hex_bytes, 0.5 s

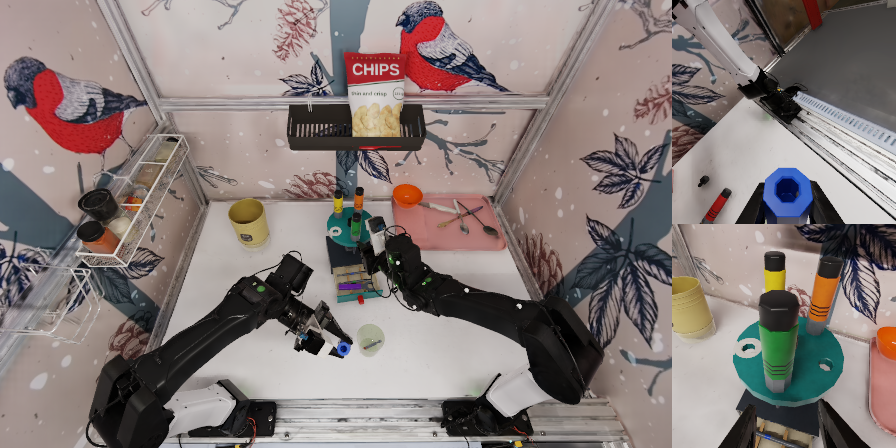R 84 678 515, -42 34 84, 89 -4 46, 42. L 13 662 228, 83 38 -41, -56 48 -68, 26. Camera 885, 0 76 65, 100 0 0

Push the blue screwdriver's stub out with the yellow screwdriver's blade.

82D7DB87B8098227EC7ED800800800800800800FFF
